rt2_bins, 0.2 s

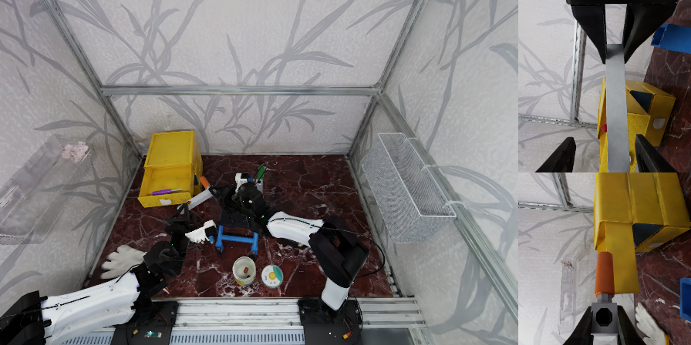R 344 92 233, 54 83 -15, -1 -17 -98, 22. L 261 165 236, 100 -8 1, 0 -18 -98, 55. Camera -119 -61 903, 63 -1 -77, -1 -100 1

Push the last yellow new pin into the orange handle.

0 134 125 144 114 117 114 222 122 141 127 109 129 133 118
